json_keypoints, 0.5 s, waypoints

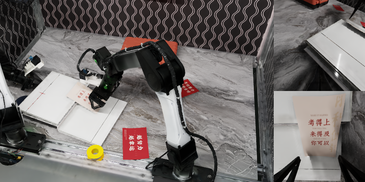R 235 63 57, 3 41 -91, 99 -17 -4, 92. L 293 344 24, 33 -75 -57, -84 -51 20, 0. Camera -569 -286 938, 70 17 -70, 23 -97 0
{"right": {"points": [231.4, 13.3, 166.0, 179.8, 71.9, 58.9, 290.6, 53.4, 54.4]}, "left": {"points": [253.1, 434.7, 91.9, 284.2, 339.0, 25.8, 300.9, 349.2, 21.8]}}

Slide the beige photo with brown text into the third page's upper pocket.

{"right": {"points": [208.3, -12.1, 139.9, 174.8, 77.7, 48.1, 286.3, 59.1, 59.5]}, "left": {"points": [254.0, 435.3, 91.5, 284.9, 339.4, 25.5, 301.7, 349.6, 21.6]}}
